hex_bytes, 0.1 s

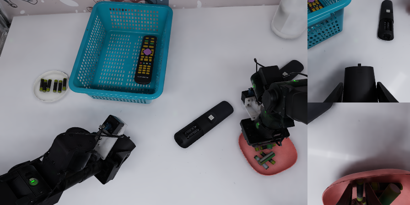R 252 705 254, 0 100 -2, 98 0 19, 18. L -111 641 217, 49 68 54, 74 -1 -67, 49. Camera 724, -3 88 47, 100 3 0

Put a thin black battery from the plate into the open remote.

8047F8801800800800CC480080080080080080078F
